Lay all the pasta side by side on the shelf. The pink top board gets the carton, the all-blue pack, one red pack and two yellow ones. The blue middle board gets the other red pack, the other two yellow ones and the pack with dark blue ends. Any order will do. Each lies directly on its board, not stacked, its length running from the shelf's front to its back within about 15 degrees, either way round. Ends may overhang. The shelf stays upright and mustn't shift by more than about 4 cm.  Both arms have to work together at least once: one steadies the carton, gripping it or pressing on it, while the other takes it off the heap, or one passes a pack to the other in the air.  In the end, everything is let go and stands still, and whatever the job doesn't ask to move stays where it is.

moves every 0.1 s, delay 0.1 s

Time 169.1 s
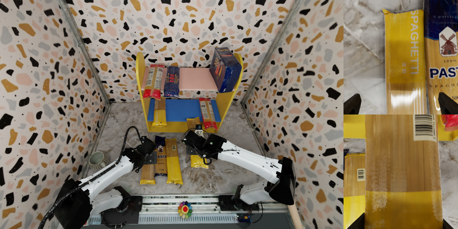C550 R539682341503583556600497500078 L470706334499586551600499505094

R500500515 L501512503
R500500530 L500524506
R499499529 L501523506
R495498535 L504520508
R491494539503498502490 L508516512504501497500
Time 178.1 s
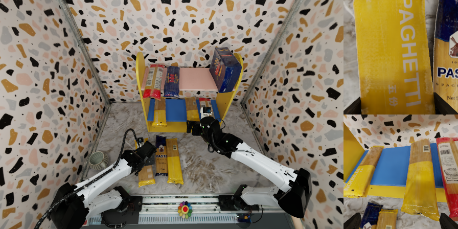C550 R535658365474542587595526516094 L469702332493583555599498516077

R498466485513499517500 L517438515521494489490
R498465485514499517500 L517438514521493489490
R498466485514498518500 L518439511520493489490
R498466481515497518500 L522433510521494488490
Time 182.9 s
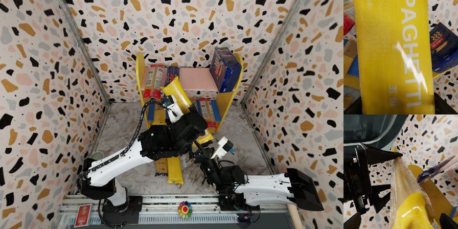C550 R525622325457447574545559568094 L521607344513516598580440499076

R499500497 L504509500498501505490
L503509500498501505490
L503509500498501504490
L504508500499501503490
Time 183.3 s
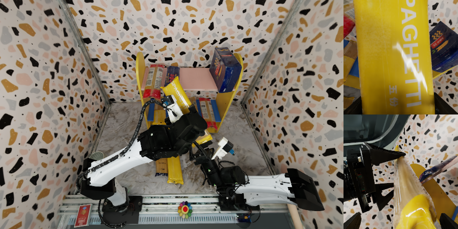C550 R525622324456447573543558569094 L521608344513517598581442499076

L504506500
L504505500
L503502500
L503501500
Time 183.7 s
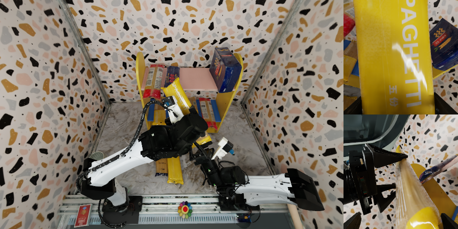C550 R525622324456447573543558569094 L521609344512517598583444500076

L503501500
L503501500
L503501500
L503501500
L502501500
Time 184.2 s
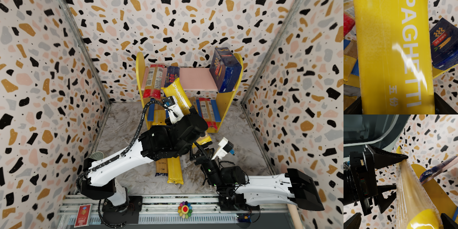C550 R525622324456447572543558569094 L522609344513518598583444499076

hold
hold
L501498500
L501498500
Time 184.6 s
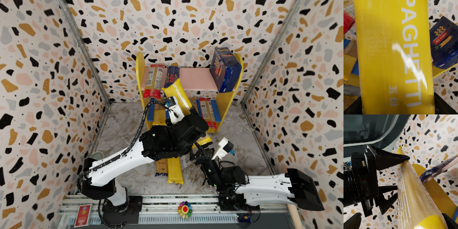C550 R525622324456447572543558569094 L522610344513518598583444499076

L500498500
L500498500
L500498500
hold
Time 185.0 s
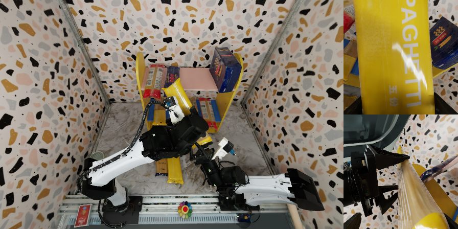C550 R525622324456447572543558569094 L522610344513518598583444499076

hold
R500499509503498500500
R499499517506496500500
R498499515506495499460
R493501506504494498460
R489502497503494498460
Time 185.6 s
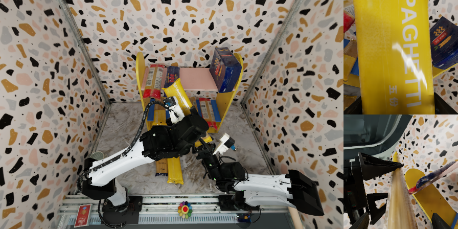C550 R527620329457443570542557571055 L522610344513518598583444499076

R490503498502496497460 L499498500
R492504499501497497460
R494503500501498498474 L499498500
R493503499501499497477
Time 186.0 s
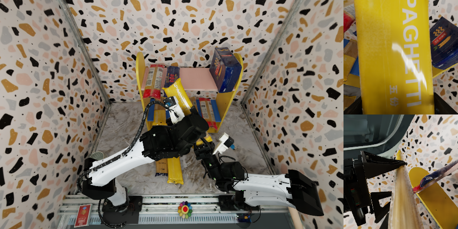C550 R526620328456442569539557572022 L522610344513518598583444499076

R493503499501499496478
R494503499501499496478
R494503499501499496490 L499499500499500500520
R494503499501499496490 L499499500499500500520
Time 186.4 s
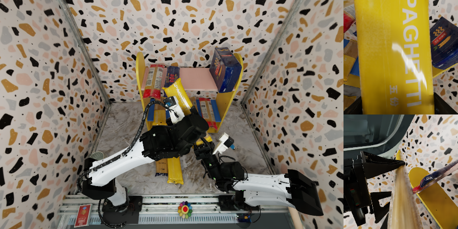C550 R526620328456442569539557573022 L522610344513518598583444499077

R494503499501499496490 L499500500500500500517
R497502500 L500505500
R497502500 L501506500499500503500
R498502500 L501506500499500503500
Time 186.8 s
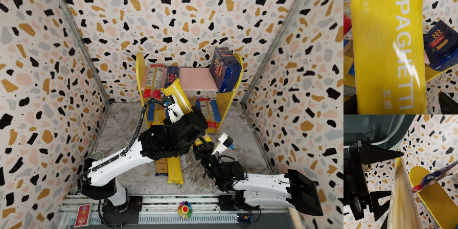C550 R525621328454442568540555573022 L522608344513517598581442499095

R498502500 L499503486
L497498472
L498497473
R505490507496503505490 L496502468498503501500
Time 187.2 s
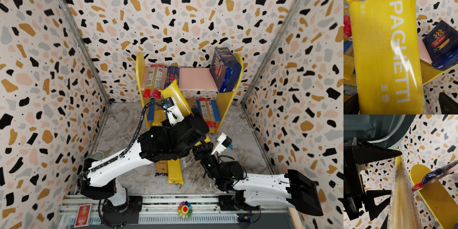C550 R523624328450446568542553573022 L521605338514515598580441498095

R514470511495504514490 L489517469496501506500
R529443514495507526490 L481535472493501511500
R538428509499507534490 L480531481494500511500
R542425503503506536490 L480524493496498510500
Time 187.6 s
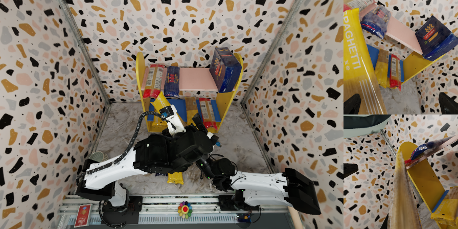C550 R516632333445462574552554566022 L521608329519519596579439496095

R542434498505505534490 L486517498498498509500
R542432504502506535490 L484530494496500512500
R541432503503506534490 L486530495496500512500
R541432501504505533490 L487525495496500511500
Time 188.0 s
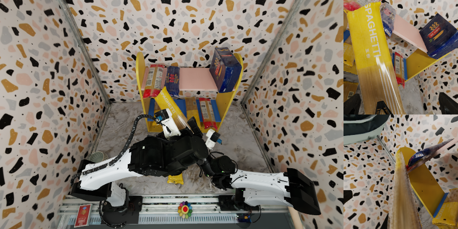C550 R517630335449462577552558563022 L517611328517520596581441498095

R540436497505504532490 L492516497497500509500
R541433502503505534490 L488528492495502511500
R540432502504505533490 L489527493496502511500
R541432500505505533490 L490525494496502511500
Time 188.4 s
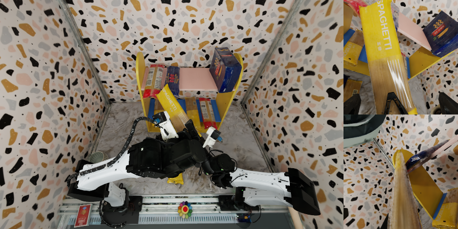C550 R518628337451463579551561560022 L516614327517522596581441498095

R540436496506505532490 L493518496497501510500
R540436504503506533490 L490531492494503512500
R539436503504505533490 L490532493494503512500
R539436500505505532490 L491529494494503512500
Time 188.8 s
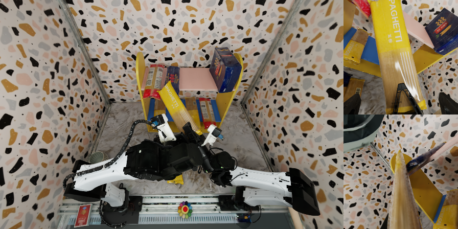C550 R519626340455464582551565557022 L514616326518523596582443499095

R538439495507504531490 L493520496496502510500
R539437503504506533490 L489532492494503512500
R539436502504506532490 L489532492494503512500
R539437501505506532490 L491528493494502511500
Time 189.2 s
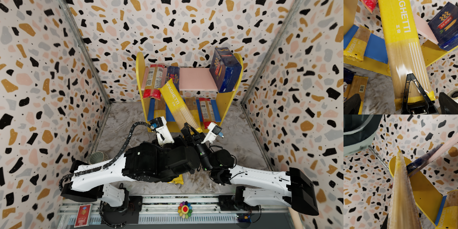C550 R518624342457464583549568555022 L512620325519526595583444498095

R542437506503508533490 L488533491493503512500
R541440504503507532490 L489532492493503512500
R540441504504507531490 L489532493494503513500
R540442509502508532490 L489538495492503513500
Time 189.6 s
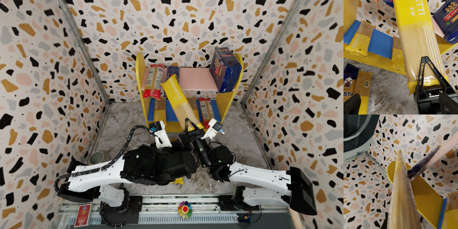C550 R520621345462465586547572550022 L511623323520529594584445499095

R539441516500509533490 L489551496489503516500
R539441524497510534490 L490561497486503517500
R539445517499509532490 L492550497488503514500
R536450516498509531490 L496550503488501513500
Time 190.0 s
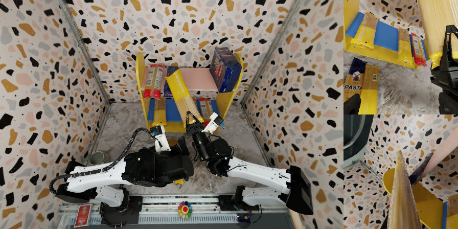C550 R522616353471469590543580542022 L510636322520538590588453500095

R532453518498510531490 L499550507487501513500
R529454523496511531490 L501556511485501515500
R530457517499510529490 L501548507487502515500
R529461517498510528490 L504551506487503516500
